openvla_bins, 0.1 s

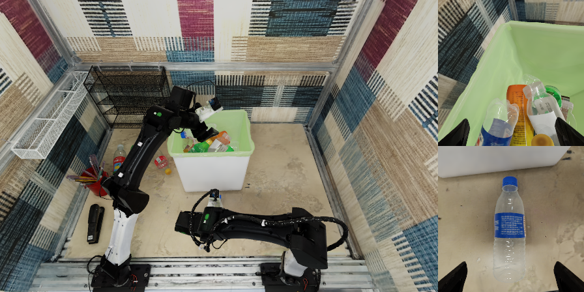R -17 276 799, 7 14 99, 100 6 -8, 92. L -31 -83 816, 62 3 78, 41 84 -36, 87. Camera 914, 0 -61 -79

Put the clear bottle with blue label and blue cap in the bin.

128 128 128 128 128 128 255 128 128 128 128 128 128 239
